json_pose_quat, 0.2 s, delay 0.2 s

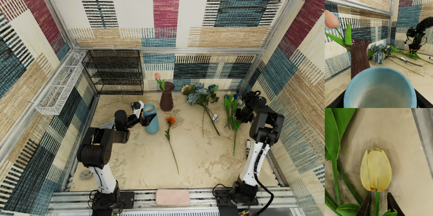R 448 -469 19, 9 -6 -99, -48 -88 1, 24. L 423 126 189, 57 -82 0, -82 -57 1, 77. Camera -115 65 884, 62 -1 -78, -2 -100 0
{"right": {"position": [0.448, -0.469, 0.019], "rotation": [0.019, 0.968, -0.247, 0.051], "gripper": 0.024}, "left": {"position": [0.423, 0.126, 0.189], "rotation": [0.334, 0.628, -0.324, 0.624], "gripper": 0.077}}

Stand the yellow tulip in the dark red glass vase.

{"right": {"position": [0.451, -0.469, 0.017], "rotation": [0.012, 0.970, -0.238, 0.055], "gripper": 0.023}, "left": {"position": [0.422, 0.126, 0.189], "rotation": [0.333, 0.628, -0.324, 0.625], "gripper": 0.035}}
